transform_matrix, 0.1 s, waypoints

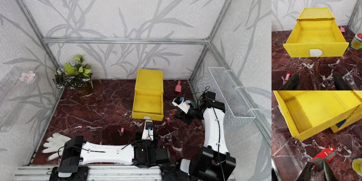R 264 -296 222, 36 55 -75, 83 -56 -1, 25. L 179 -120 221, 93 -10 -35, -11 -99 -1, 64. Camera -108 -49 898, 63 -1 -78, 0 -100 1
right matrix: 0.429 0.828 0.360 0.264 0.618 -0.560 0.552 -0.296 0.659 -0.014 -0.752 0.222; gripper: 0.025
left matrix: 0.347 -0.105 0.932 0.179 -0.045 -0.994 -0.096 -0.120 0.937 -0.009 -0.350 0.221; gripper: 0.064

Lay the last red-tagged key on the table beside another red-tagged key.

right matrix: 0.416 0.842 0.343 0.263 0.625 -0.539 0.564 -0.302 0.660 -0.020 -0.751 0.174; gripper: 0.022
left matrix: 0.361 -0.112 0.926 0.179 -0.053 -0.994 -0.100 -0.120 0.931 -0.014 -0.364 0.220; gripper: 0.065
